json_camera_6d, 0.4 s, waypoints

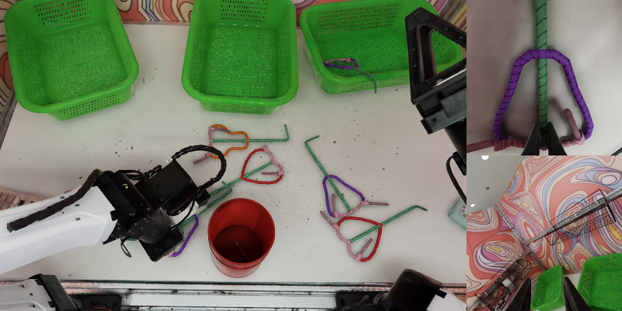R 175 -116 299, -41 -89 19, 66 -14 74, 33. L -139 164 671, 5 40 91, 60 72 -35, 6. Camera 690, 3 -45 -89
{"right": {"position": [0.175, -0.116, 0.299], "rotation": [0.632, -0.424, -0.649, 0.660, -0.144, 0.737], "gripper": 0.033}, "left": {"position": [-0.139, 0.164, 0.671], "rotation": [0.795, -0.569, 0.210, 0.604, 0.717, -0.348], "gripper": 0.006}}

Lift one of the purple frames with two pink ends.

{"right": {"position": [0.175, -0.116, 0.299], "rotation": [0.631, -0.425, -0.649, 0.661, -0.144, 0.737], "gripper": 0.034}, "left": {"position": [-0.143, 0.150, 0.637], "rotation": [0.791, -0.575, 0.208, 0.610, 0.714, -0.344], "gripper": 0.004}}
